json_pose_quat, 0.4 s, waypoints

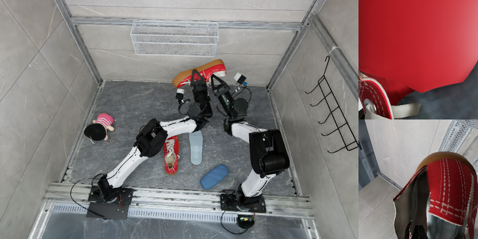R 453 -140 351, 74 52 42, 56 -16 -81, 0. L 484 -66 325, 88 28 38, -43 17 89, 86. Camera -174 -27 938, 56 3 -83, 6 -100 0
{"right": {"position": [0.453, -0.140, 0.351], "rotation": [0.636, -0.524, 0.131, -0.551], "gripper": 0.000}, "left": {"position": [0.484, -0.066, 0.325], "rotation": [0.583, 0.260, 0.494, 0.590], "gripper": 0.086}}

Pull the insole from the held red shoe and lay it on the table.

{"right": {"position": [0.454, -0.145, 0.350], "rotation": [0.645, -0.512, 0.131, -0.552]}, "left": {"position": [0.484, -0.066, 0.322], "rotation": [0.582, 0.261, 0.494, 0.591], "gripper": 0.045}}
